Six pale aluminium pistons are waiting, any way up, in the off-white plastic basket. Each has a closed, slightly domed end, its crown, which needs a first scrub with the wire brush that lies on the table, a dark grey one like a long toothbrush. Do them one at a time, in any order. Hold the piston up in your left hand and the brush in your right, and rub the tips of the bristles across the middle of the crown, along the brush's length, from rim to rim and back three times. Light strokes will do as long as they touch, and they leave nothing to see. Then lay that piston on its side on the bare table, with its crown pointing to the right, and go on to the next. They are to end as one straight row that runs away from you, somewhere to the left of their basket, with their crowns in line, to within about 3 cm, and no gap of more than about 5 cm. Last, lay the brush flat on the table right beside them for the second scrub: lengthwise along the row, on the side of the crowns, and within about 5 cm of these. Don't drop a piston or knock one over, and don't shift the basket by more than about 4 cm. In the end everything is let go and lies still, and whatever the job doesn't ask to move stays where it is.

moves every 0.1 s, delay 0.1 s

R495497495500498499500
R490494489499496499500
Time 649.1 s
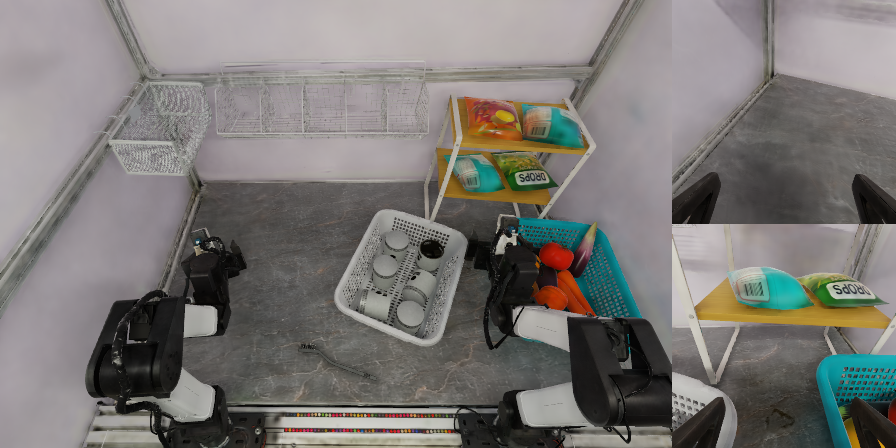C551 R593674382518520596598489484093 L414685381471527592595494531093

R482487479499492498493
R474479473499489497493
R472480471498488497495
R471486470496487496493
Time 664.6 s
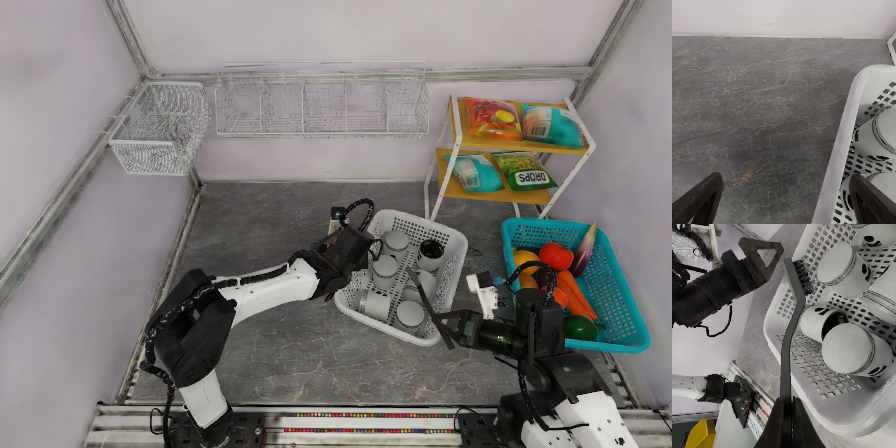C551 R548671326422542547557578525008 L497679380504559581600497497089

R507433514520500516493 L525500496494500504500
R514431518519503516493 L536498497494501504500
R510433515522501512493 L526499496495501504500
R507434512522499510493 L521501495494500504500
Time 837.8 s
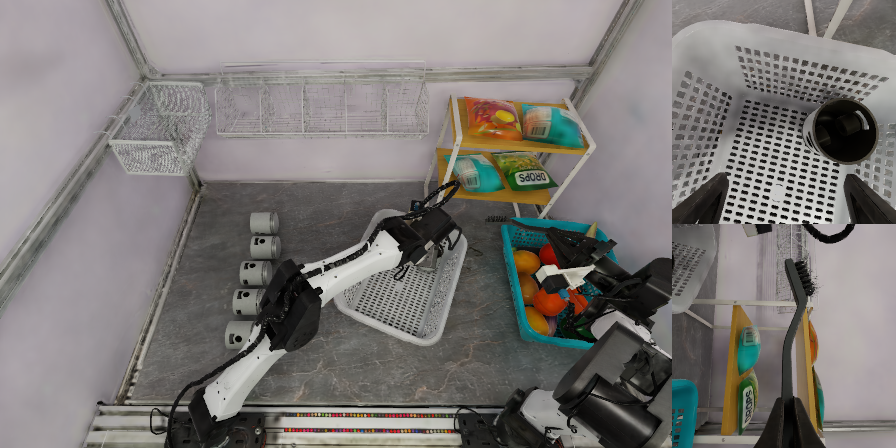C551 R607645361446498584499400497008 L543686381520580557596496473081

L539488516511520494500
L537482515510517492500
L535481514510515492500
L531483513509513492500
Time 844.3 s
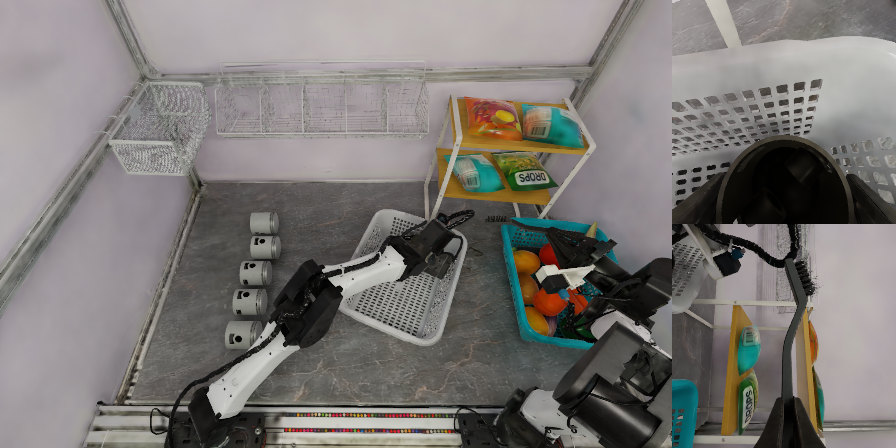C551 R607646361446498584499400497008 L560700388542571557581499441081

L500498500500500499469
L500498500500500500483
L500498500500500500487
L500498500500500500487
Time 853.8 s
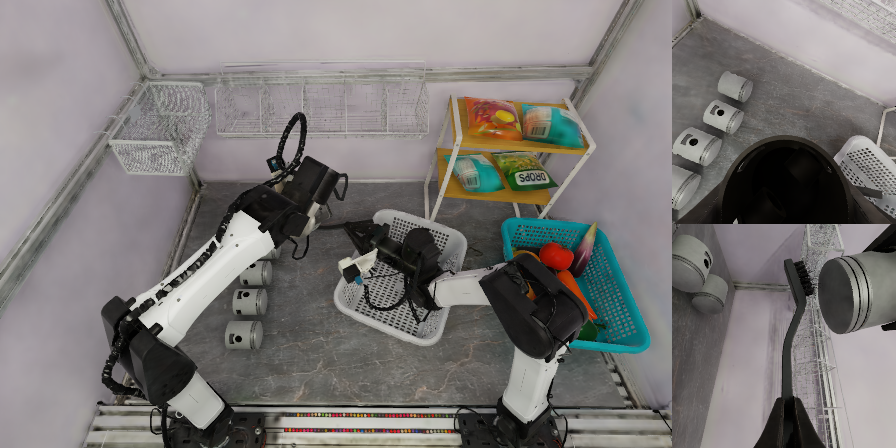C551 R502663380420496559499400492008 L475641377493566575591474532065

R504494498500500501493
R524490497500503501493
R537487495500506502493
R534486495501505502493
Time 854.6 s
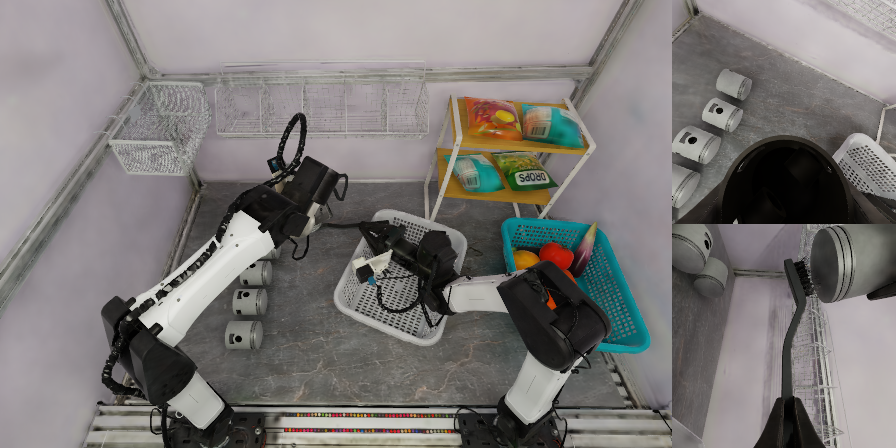C551 R513661379424496565499400492008 L476642377494567574591474531065

R513491495501502502493
R499496496500499501493
R482500499500496501493
R470504501499493501493
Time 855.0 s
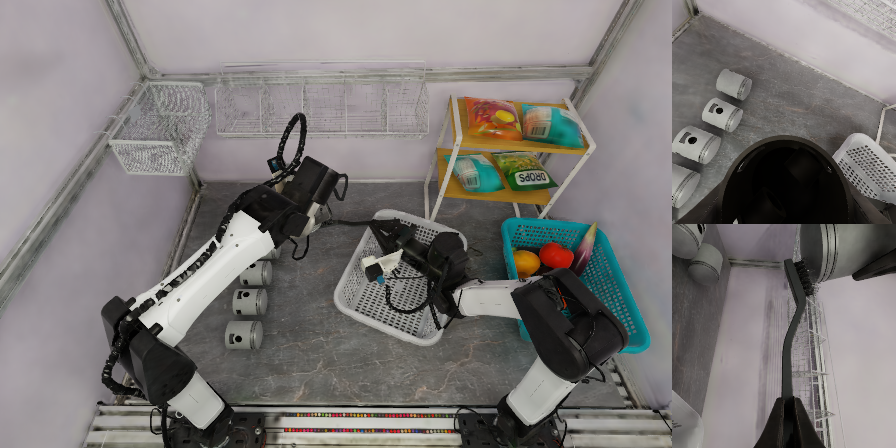C551 R517660378426495567499400491008 L476642377494567574591474531065

R458506502499491501493
R455505502500491501493
R471501501500494502493
R481499501500496502493
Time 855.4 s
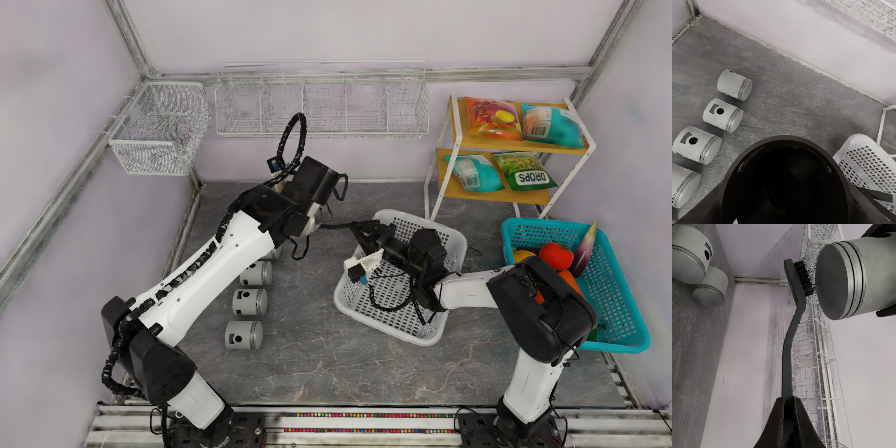C551 R504663380421496561499400492008 L476642377493566574591474531065

R487498500500497502493
R497496500
R506495499500500502493
R523491497500503502493
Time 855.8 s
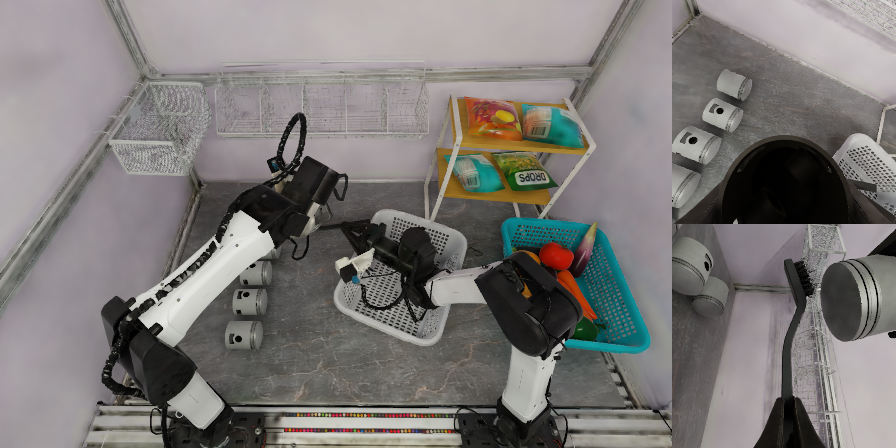C551 R500664380419496559499400492008 L476642377494567574591474531065

R536488495500505502493
R534486495501505502493
R537479495502506503493
R538480493502506503493
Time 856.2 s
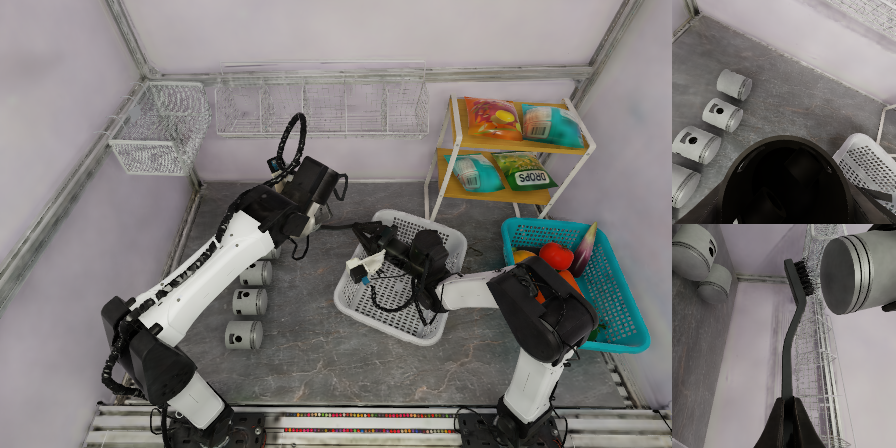C551 R508663380422497563498400493008 L476642377494567574591474531065

R537486491501506502493
R532487494501505502493
R513492495501501502493
R499498497500499501493
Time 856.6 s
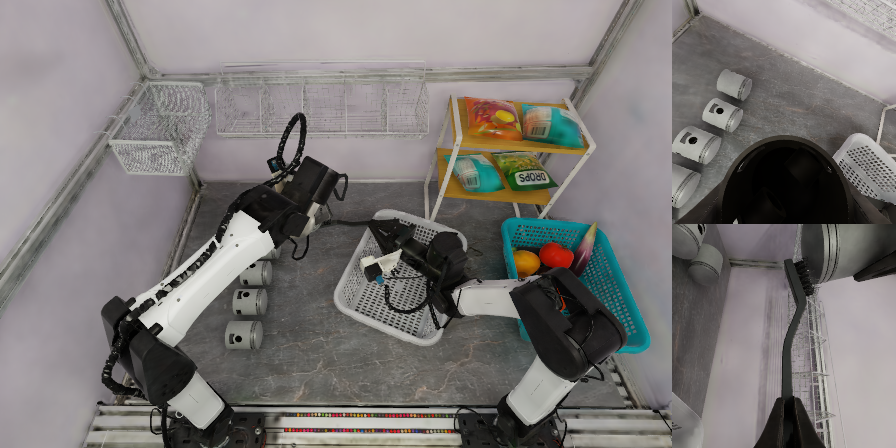C551 R517660379426495567499400491008 L476642377494567574591474531065

R481503498499495501493
R469506500499493501493
R458508502499491501493
R457506502500491501493
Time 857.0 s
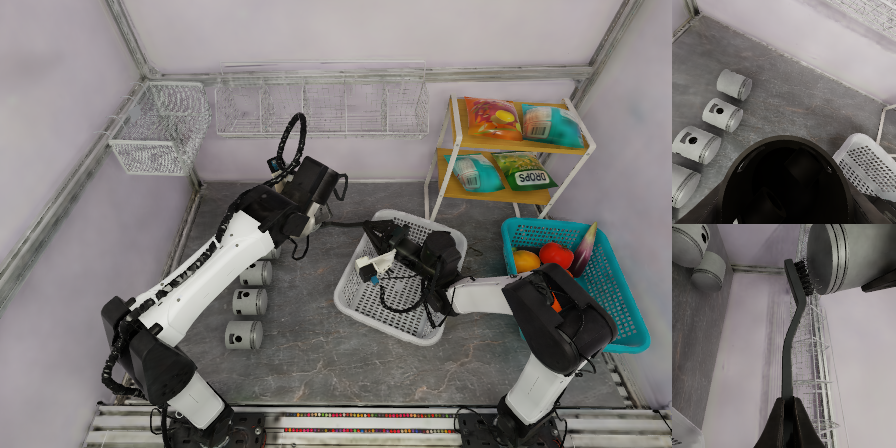C551 R511662379423496564499400492008 L476642377494567574591474531065

R472500502500494502493
R481498501500496502493
R486498500500497502493
R496497500
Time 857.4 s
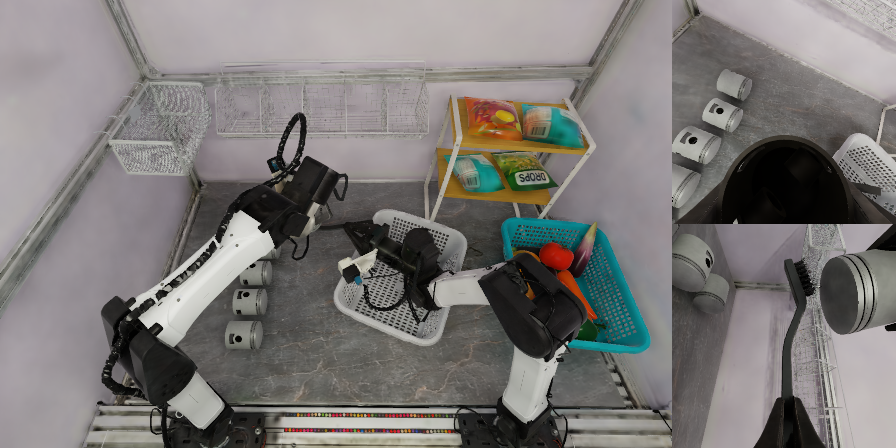C551 R502664380420496559499400492008 L476642377494567574591474531065

R506497498500500501493
R524492497500503502493
R537489495500506502493
R534486495501505502493
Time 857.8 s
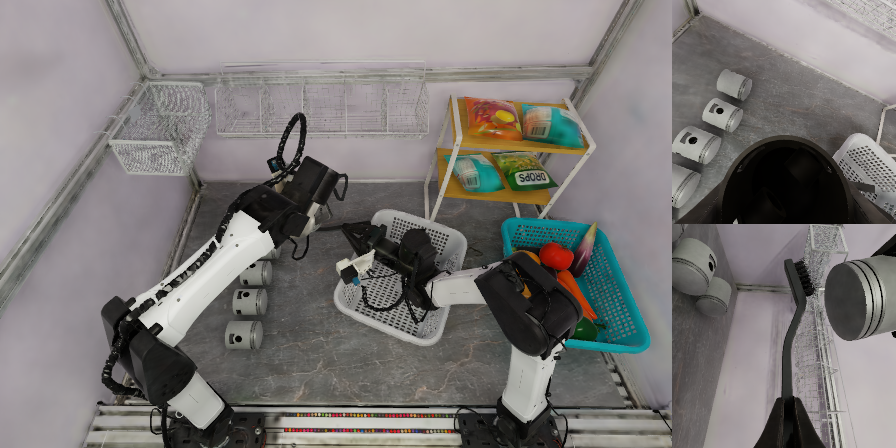C551 R502666380420498560498400494008 L476642377494567574591474531065

R537478495502506503493
R538478493503506503493
R538485493501506502493
R532487495501505502493
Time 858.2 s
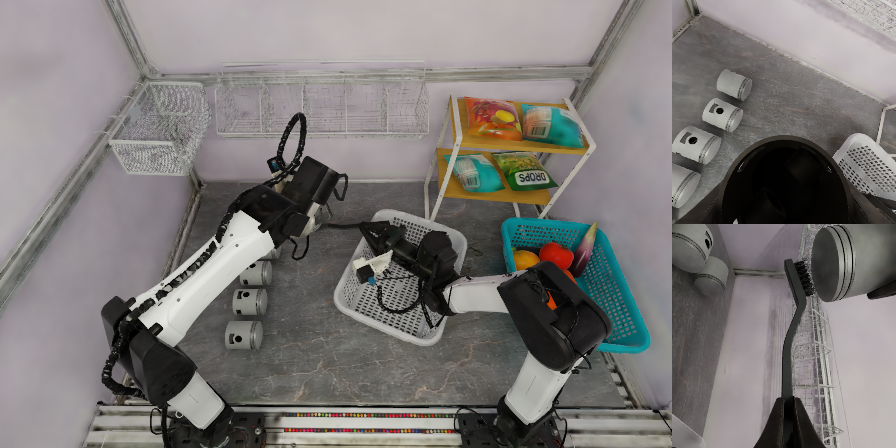C551 R513662379424496565498400492008 L476642377494567574591474531065

R521497495499503501493
R516508494497502500493
R520512494496503499493
R523508494497504500493
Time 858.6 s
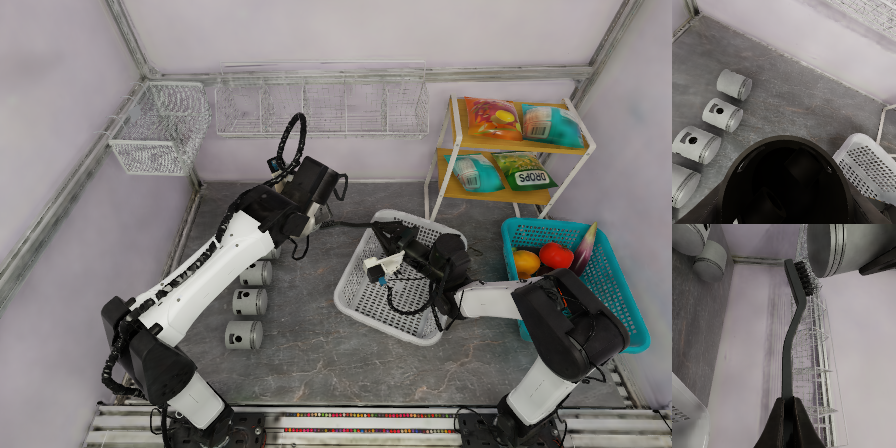C551 R519662378427497568498400493008 L476642377494567574591474531065

R524503495498504500493
R521496495500503501493
R518493495501503502493
R516494494501502502493
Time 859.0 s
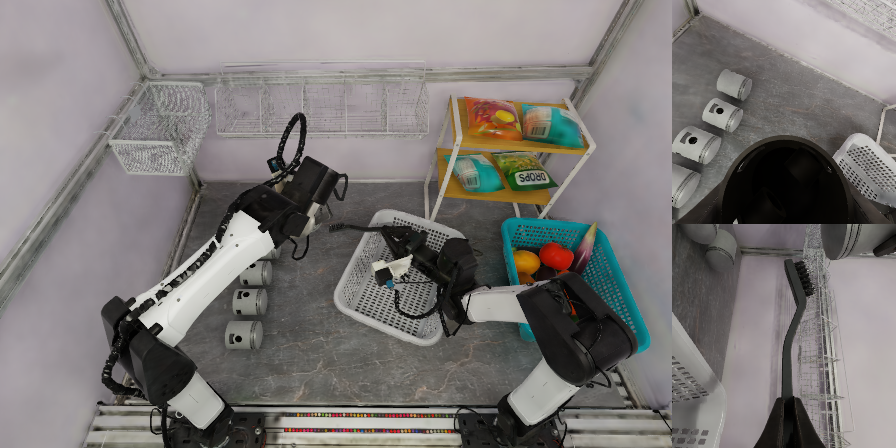C551 R525664378430499571496400496008 L476642377494567574591474531065

R515494493501502502493
R515492494501502502493
R515490494501502502493
R514490494501502502493
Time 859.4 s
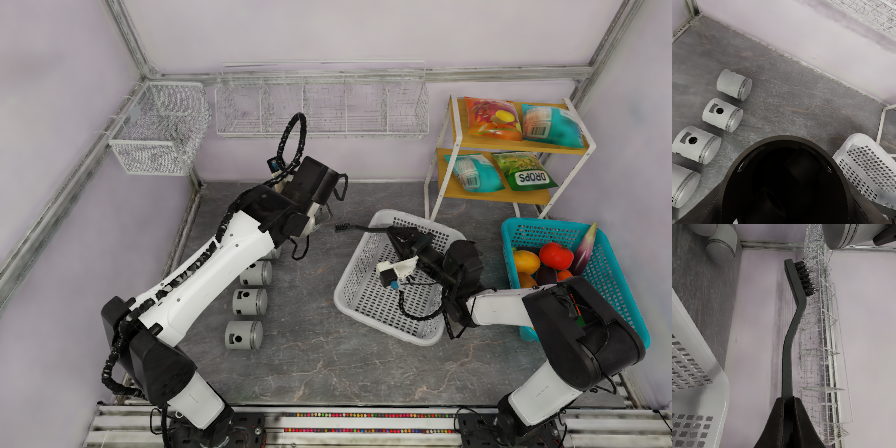C551 R528664377432499573496400496008 L476642377494567574591474531065

R511494494
R508498495
R506500495
R506500496
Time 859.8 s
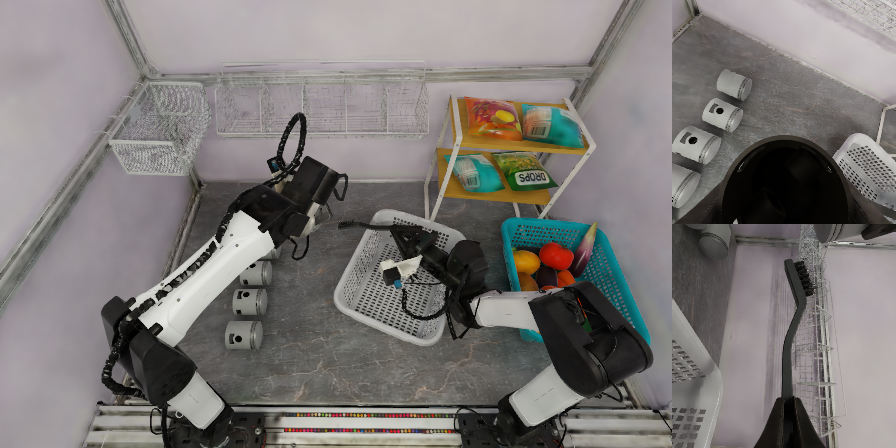C551 R530662377433498574497400494008 L476642377494567574591474531065

R506500496
R506500495
R504498496
R502497497
hold
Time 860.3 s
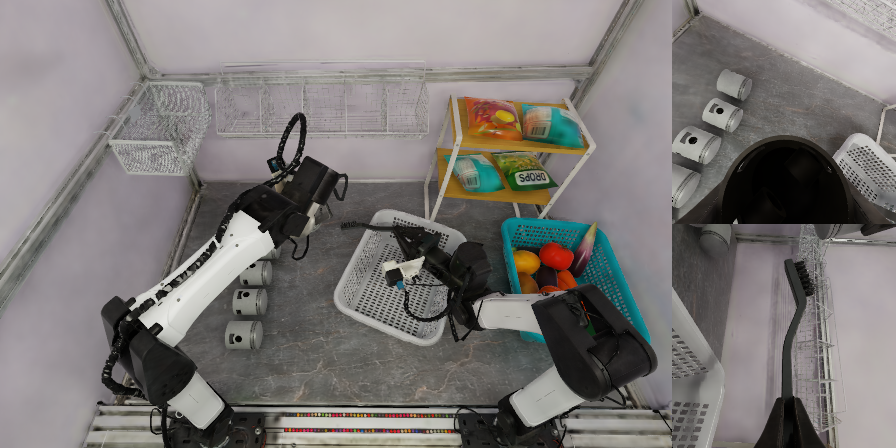C551 R531662376434498575498400495008 L476642377494567574591474531065

hold
R500503500
R500502500
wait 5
R504501500
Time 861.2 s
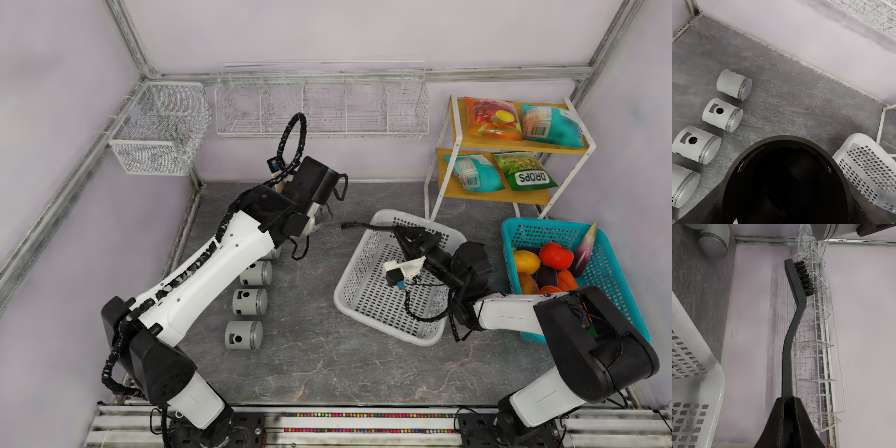C551 R531662376433498574498400495008 L476642377494567574591474531065

R509501500499501501493
R512501498496503504493 L499503497498499499490
R511500495493505508493 L497505494497497497490
R504499490490507512493 L493510487493495495490
R498501489486510515493 L490514481490492493490
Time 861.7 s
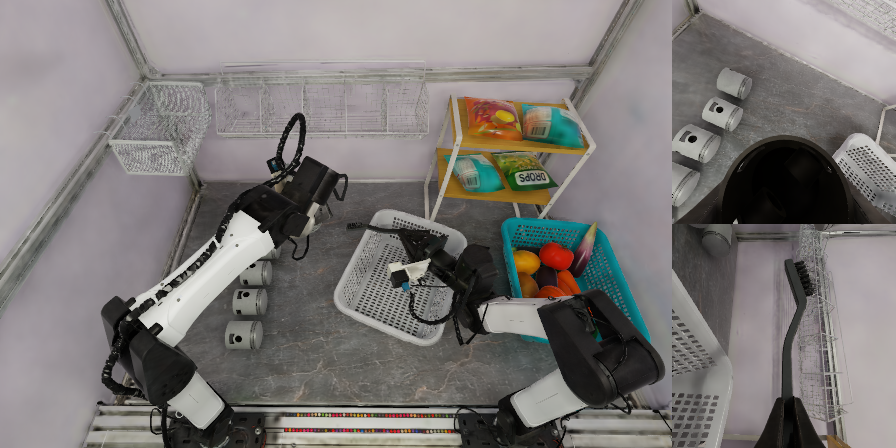C551 R535663375435499576502400500008 L476642376494567574591473532065

R494502488484512517493 L485518474487490491490
R494503489482513518493 L482522470485488489490
R498504491481515518493 L481526467483487488490
R500506492481517518493 L482527465482486488490
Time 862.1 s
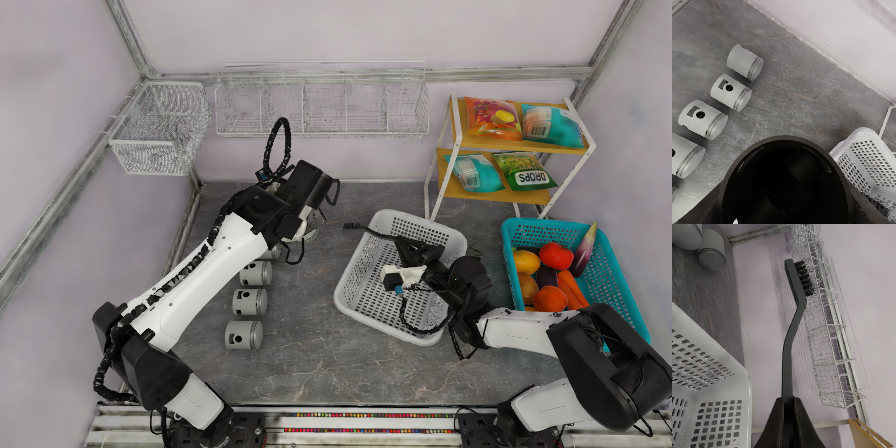C551 R531664369441501581517402514008 L472646370494575566585468543065

R499507492480517518493 L483528465481486488490
R500509492480517517493 L483528464481486488490
R501509492480517517493 L483528464480486488490
R501507491480517518493 L483528463480486487490
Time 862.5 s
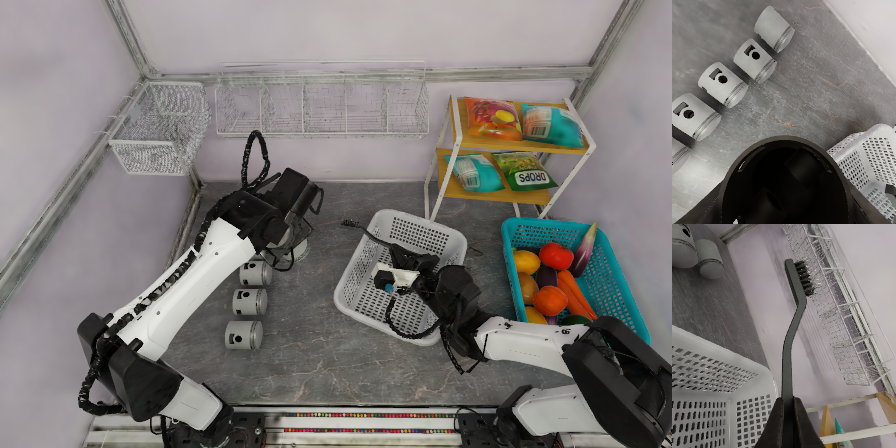C551 R528665364450508587535411528008 L466652362496584554574466558065

R500506491481517518493 L484527462480487487490
R499503492481518518493 L485528461480487487490
R498500493482518519493 L486527461480487487490
R497497493483518519493 L488527461479487487490
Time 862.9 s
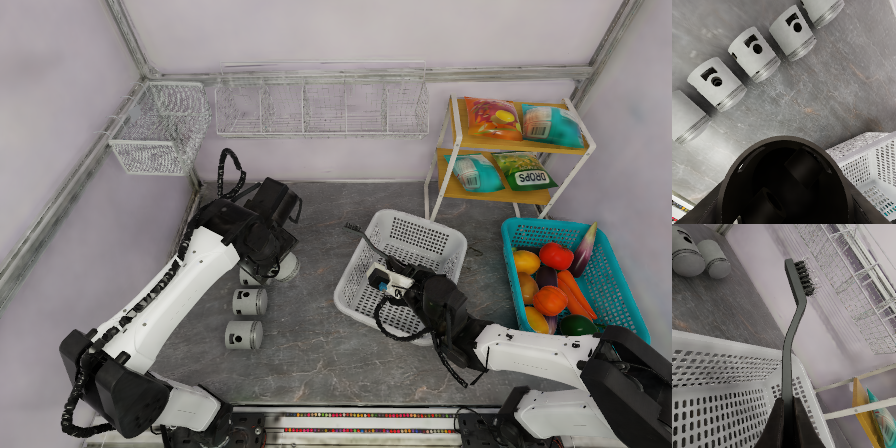C551 R526669359460519590552424539008 L460659353500591541560467573065

R498498491483518519493 L488527461479487487490
R497500490482517519493 L489527461478488487490
R497500489482517519493 L489526460478488486490
R497500489482517519493 L489525459478488486490
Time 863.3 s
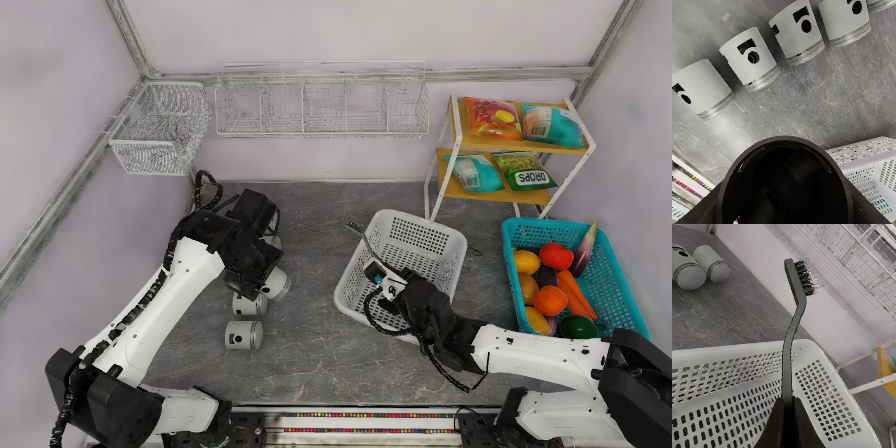C551 R523669355468528590569442543008 L455665344507596528546472584065

R497501488482517518493 L490525458478488485490
R497501488482517518493 L491524457478488485490
R497503487482517517493 L493524457477489485490
R497505487482517517493 L494523457477489484490
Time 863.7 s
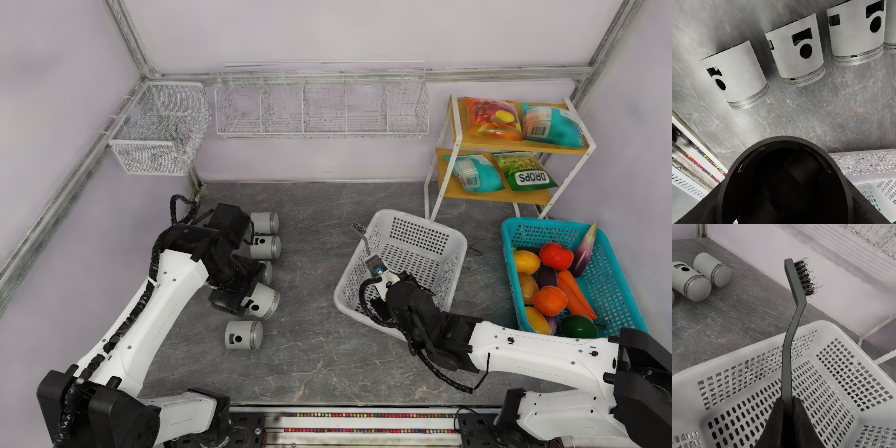C551 R520669351473539588584464541008 L449672336515598515530480593065

R496508486482516516493 L495523456477490484490
R496510485481516515493 L495522455477490483490
R496510485481516514493 L496520455477491482490
R495508485481516514493 L497519455477491481490
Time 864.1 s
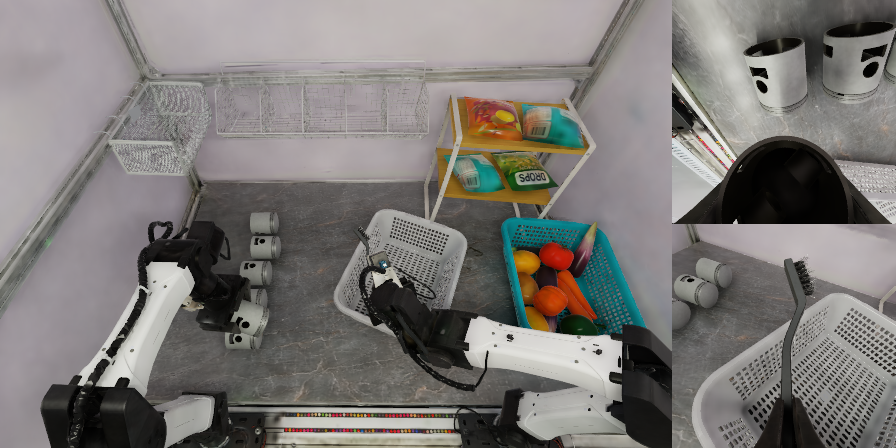C551 R518670347476550583593488534008 L443679328525597505514492599065

R495508485482515514493 L500516456478492481490
R495509485484513512493 L503513458479493482490
R496509486486510509493 L506509463481495483490
R496508488488508508493 L508507466482496484490
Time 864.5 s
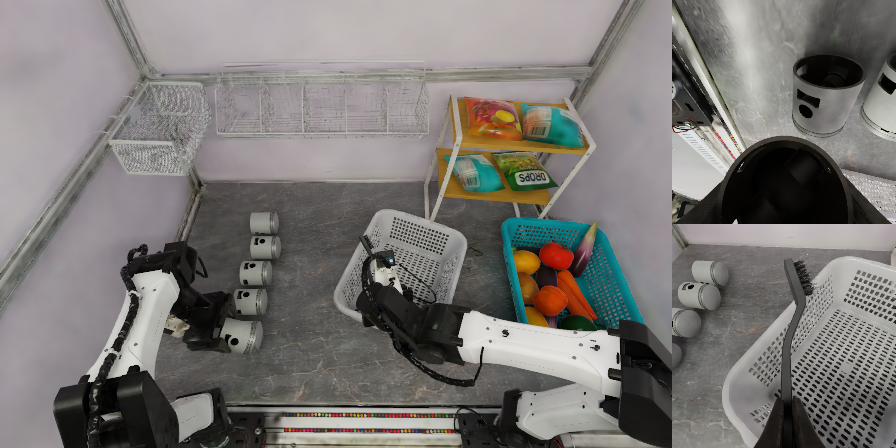C551 R516671343478559578597508521008 L438685320535594497503503600065

R495505490490507506493 L510505468483497485490
R494503491492505505493 L511503470483497485490
R494502493493504504493 L512501471484497486490
R495502494494503503493 L513499472484497486490
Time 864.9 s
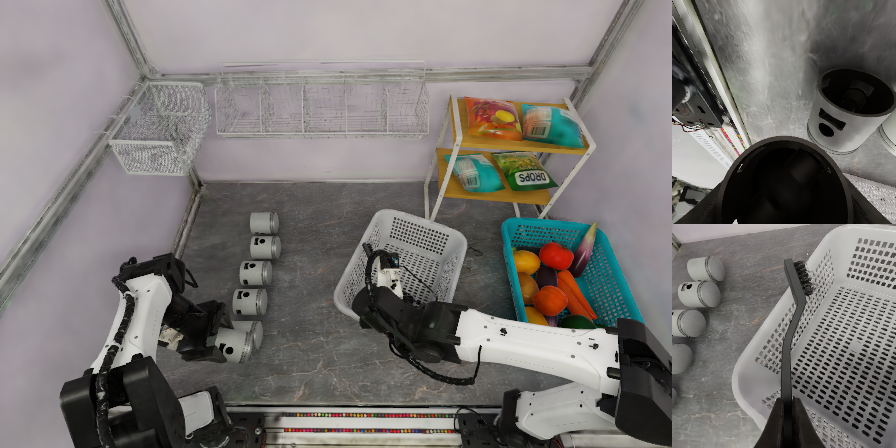C551 R515673340478565573597519513008 L435689316539592493499508600065

R495502494495503502493 L514499472484496486490
R494501495495503502493 L514498472484496486490
R494501495496502501493 L515498473484496485490
R495500496 L516496475485497486490
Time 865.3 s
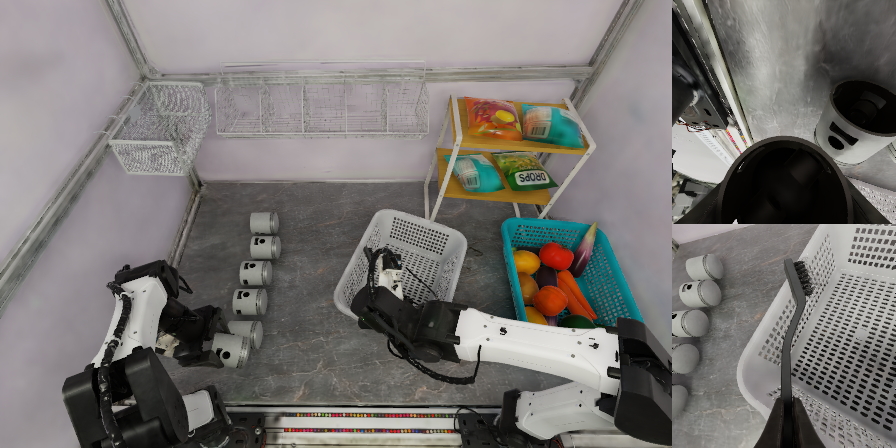C551 R515673339477567570597525508008 L434690314542590491496511599065

R496500497 L517494477486498487490
R497500498 L518493479487499488490
R497499499 L518493479487498488490
R497499499500499497493 L518493479486498488490
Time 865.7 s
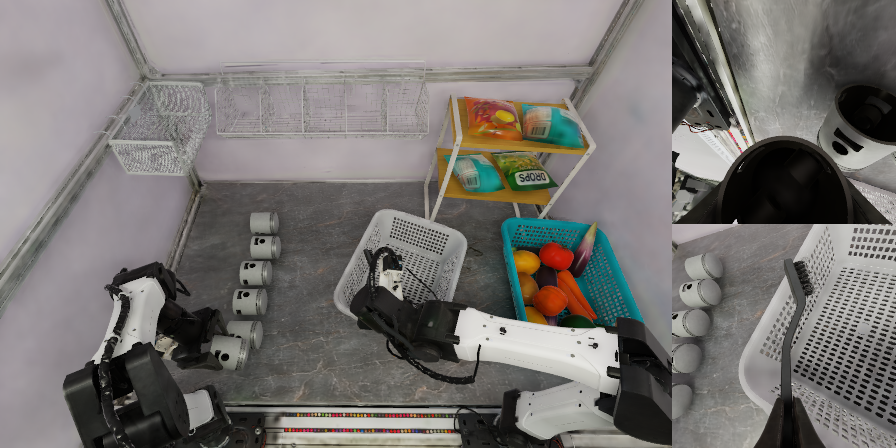C551 R514674338477568569596526506008 L433691313543590491496512599065

R497499500 L518493479486498488490
L517492480487498489490
L514492483490499492490
L510492486493499494490
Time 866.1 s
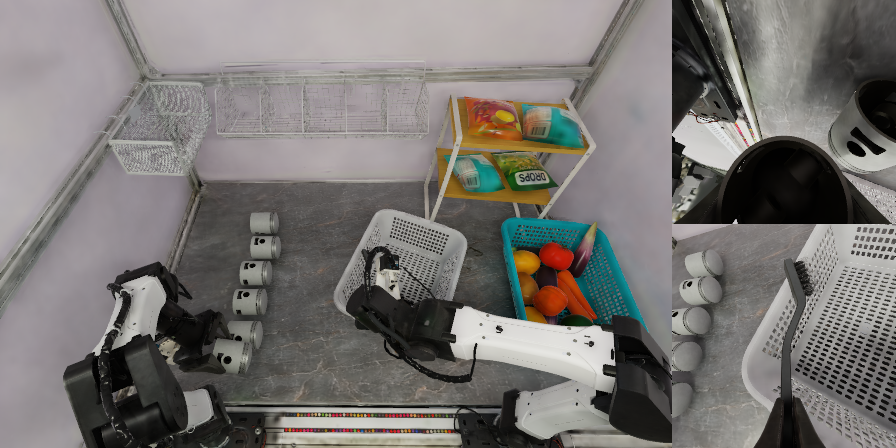C551 R513674338477569569597525507008 L436691311548586486497518598065

L507494489494500496490
L504496492496500498490
L502498495
L500499498
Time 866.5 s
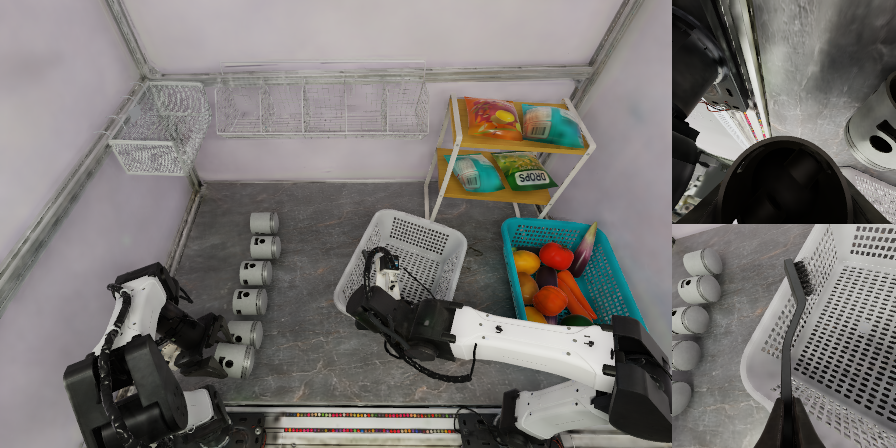C551 R513674338477569568597525507008 L438689308552584482497523597065

hold
hold
hold
L499505500
L499509500
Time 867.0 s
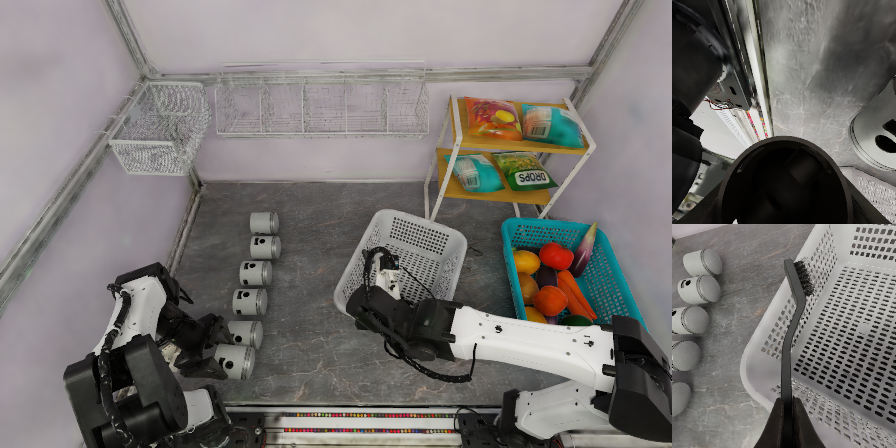C551 R513674338478569569597524507008 L438689307552583481497524597065

L499518500
L498526502
L496530504
L495529506504500502490
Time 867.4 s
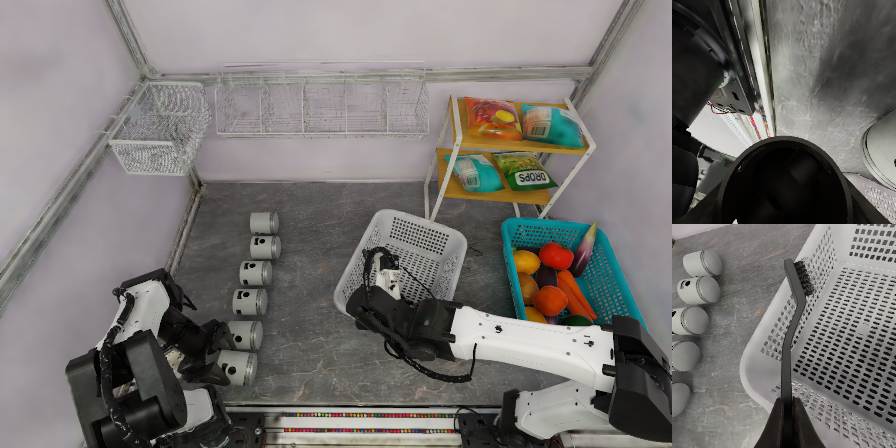C551 R514674338478569569597524507008 L439694305554581478497528596065

L494524508505500503490
L494521509505500503490
L494518508505500503490
L494516507504500503490
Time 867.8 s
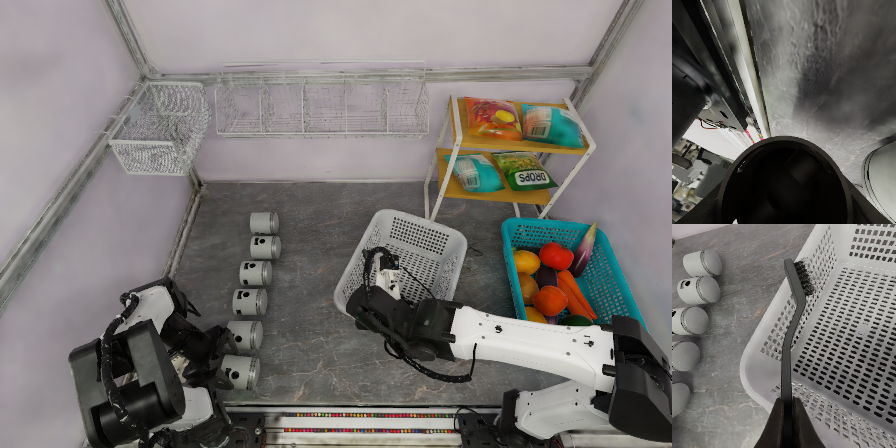C551 R514674338478569569597524507008 L439700305554581478497527596065

L495513507503500503490
L495513507503501503490
L495513507503501502490
L496512506502500502490
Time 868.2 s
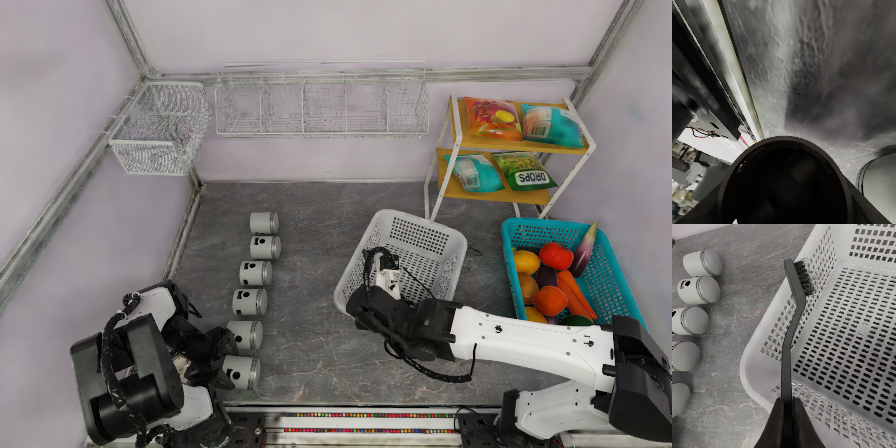C551 R514674338478569569597524507008 L439703306554582479497526596065

L496510506503500502490
L496509506503501503490
L497507505502501502490
L497506504
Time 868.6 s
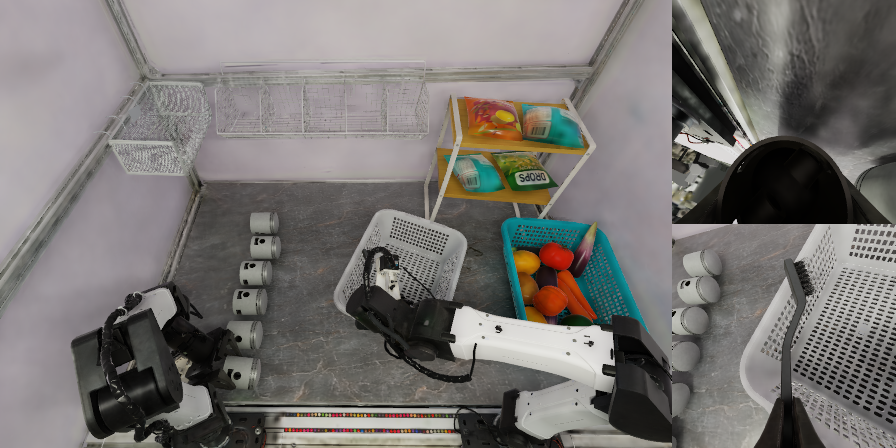C551 R514674338478569569597524507008 L439705306554582480497526597065

L497505503
L497504504502500502490
L497504503502500502490
L497504503502500502490
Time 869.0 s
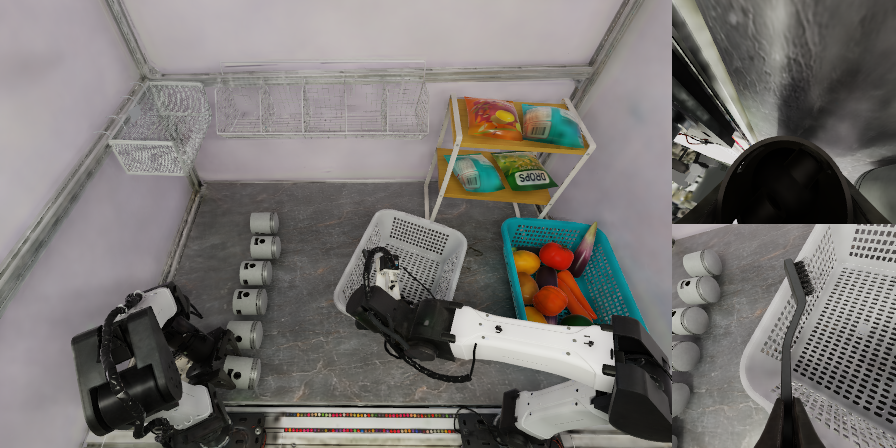C551 R514674338478569569597524507008 L439705306554582480497526597065

L497503503
L498502502
L498501501
hold
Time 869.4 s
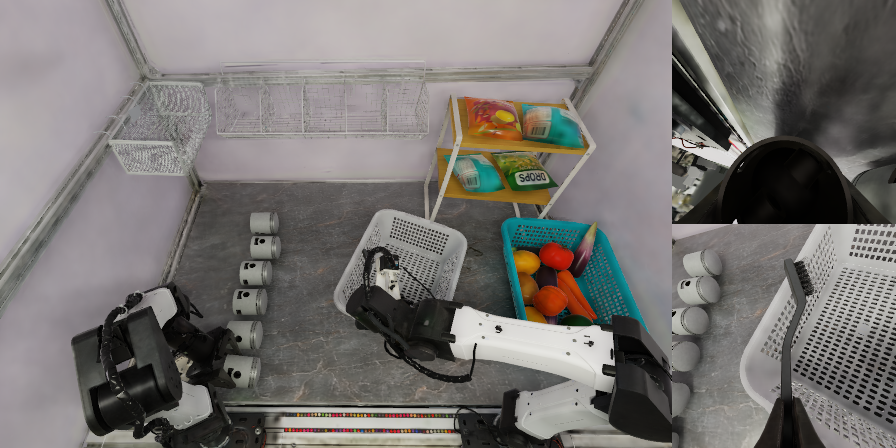C551 R514674338478569569597524507008 L438706307553583481497524597065

hold
L499501500500500501514
L499501500500500501509
L499501500500500501507
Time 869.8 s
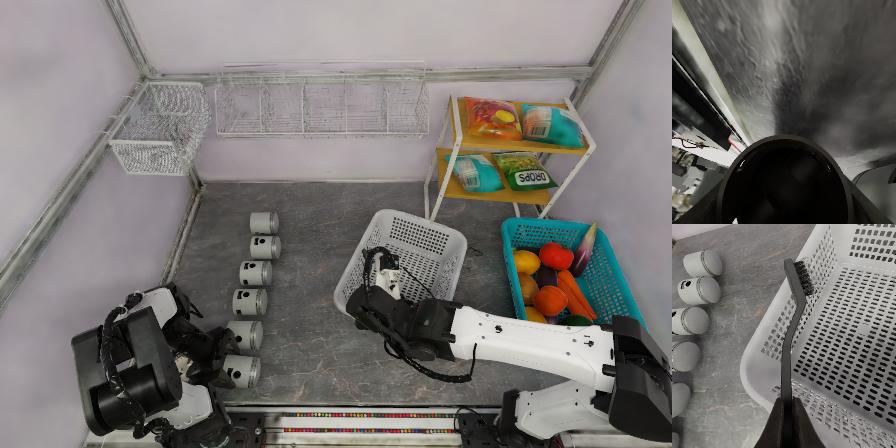C551 R514673338478569569597524507008 L438706307553583481497524597071

hold
hold
hold
hold
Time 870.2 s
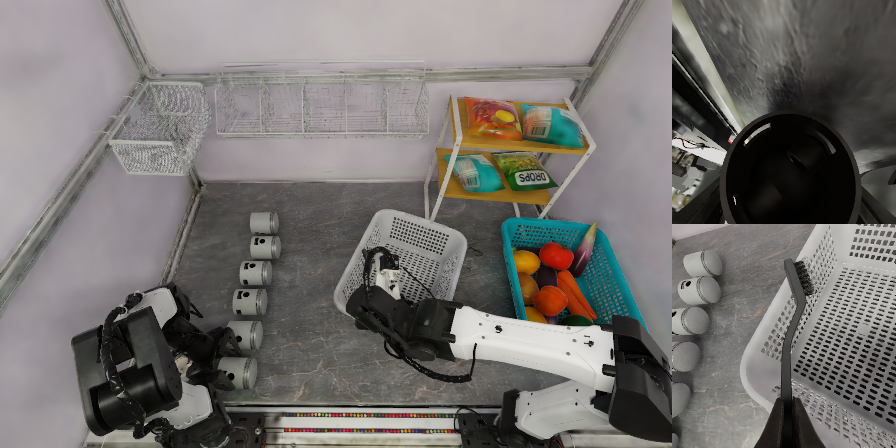C551 R514673338478569569597524507008 L438706307553583481496525597074

R494501499
R487503498
R473505497 L500498501
R464507496 L500496501
R467506497 L500495501
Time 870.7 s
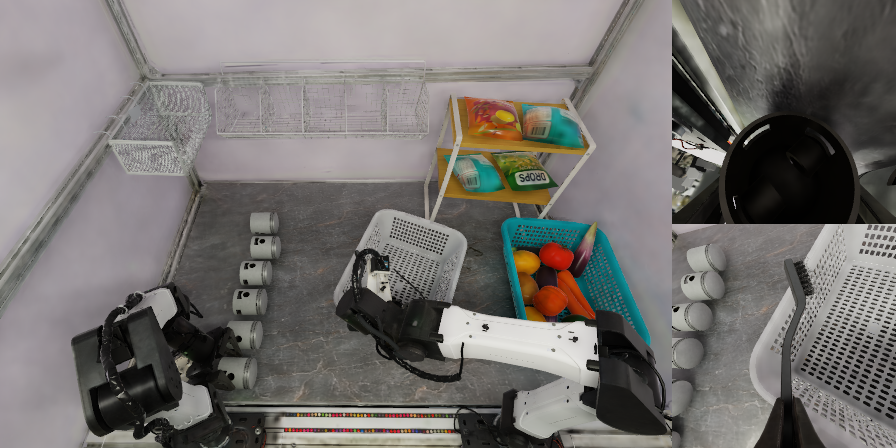C551 R508675338478570568597523509008 L438706307552583481496524597074

R468507498501503502493 L500490502
R468507499501503502493 L500485502
R465508499501503502493 L500482503
R464513500500503501493 L500477504
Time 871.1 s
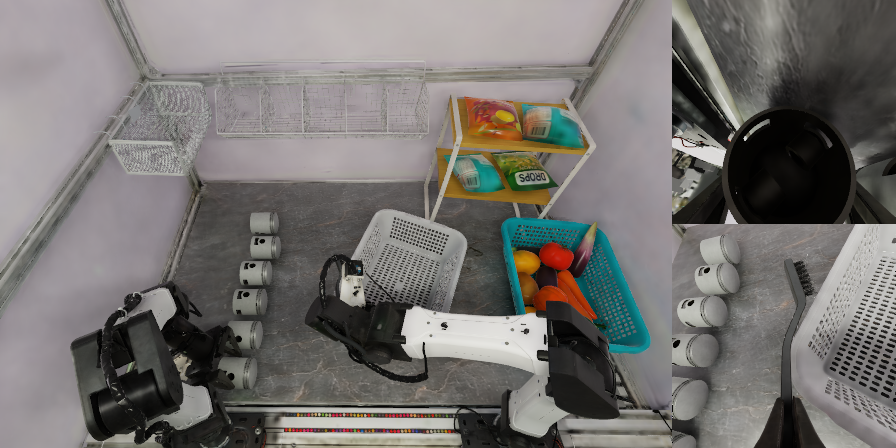C551 R495678337477569568597523509008 L438705308552584482496523597074

R465517502500503501493 L501473503
R468518503500503501493 L502471503
R468520503 L501469503499502499500
R466519502 L500469504499504499500
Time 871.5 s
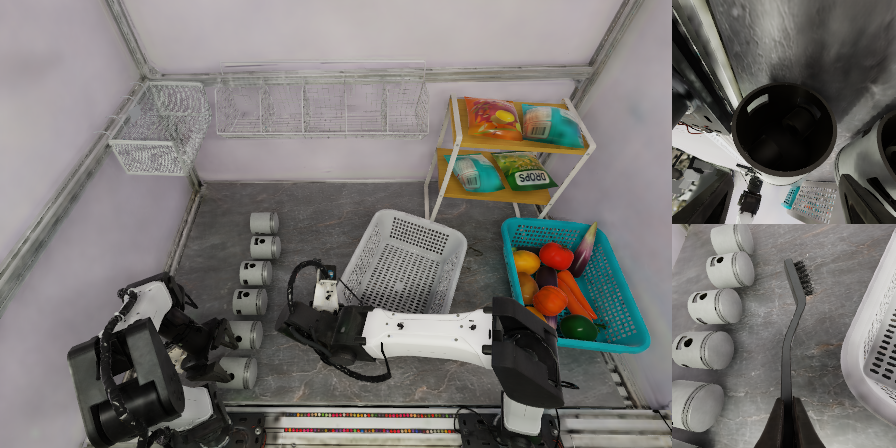C551 R483683338477569568597523509008 L437698310551585483495522597074

R466518502 L499469504500505500500
R465519501 L494474506502509502500
R466519500 L490478507503513503500
R472515500 L489483507504514503500
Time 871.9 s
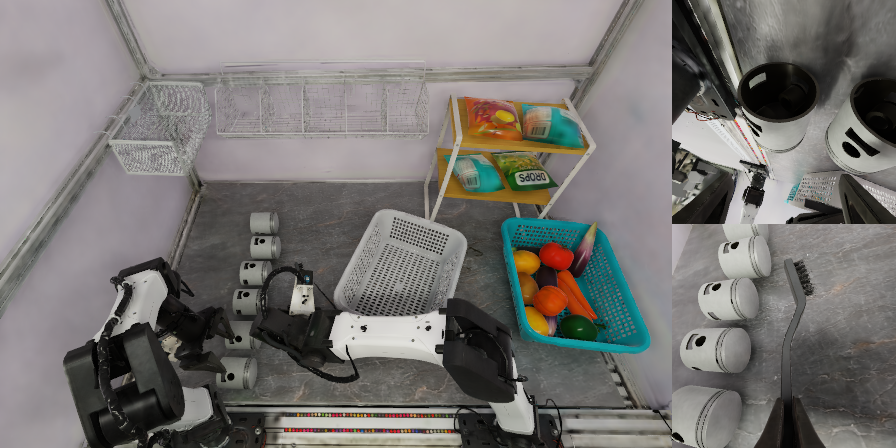C551 R469690339476569569597525509008 L435691313548586483499519598074

R481514499 L485486510505517505500
R489512499500502497493 L481488512506521506500
R497509499500502497493 L479487515508524508500
R503507499500502497493 L478487515509525509500
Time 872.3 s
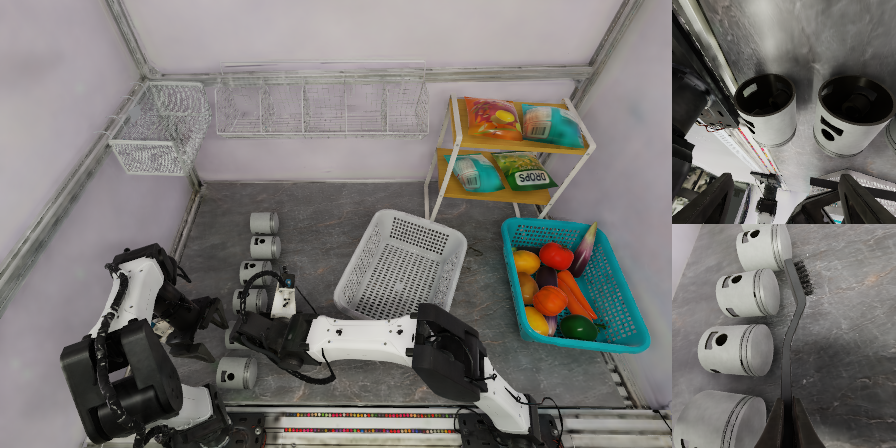C551 R460693339475568569596527509008 L430687317540590483512513598074

R508506499500502496493 L480487513510526509500
R508505499500502496493 L481487512510526509500
R507505499500502497493 L482487512510527509500
R506505499500502497493 L482486513510527510500
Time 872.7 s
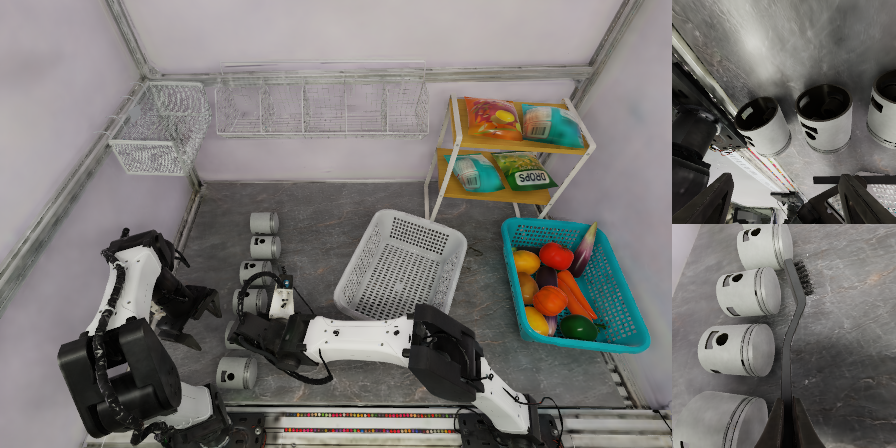C551 R460693339475568569596526509008 L425684322530594485530505595074

R505505499 L482486513510527510500
R504504499 L482485514511527511500
R503502500 L481485515512527511500
L480483518514527512500
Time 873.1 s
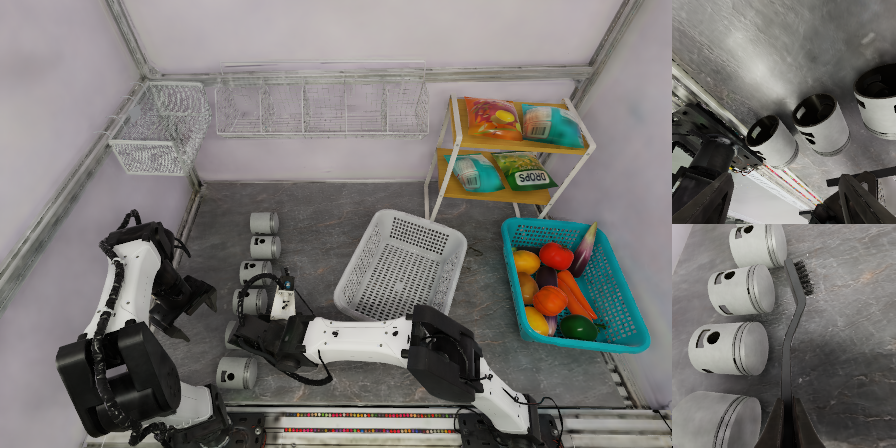C551 R461694339478569569597524507008 L420680326517598488554501584074

L477482524515527512500
L475481528515527512500
L479485526512521510500
L481487524511518509500
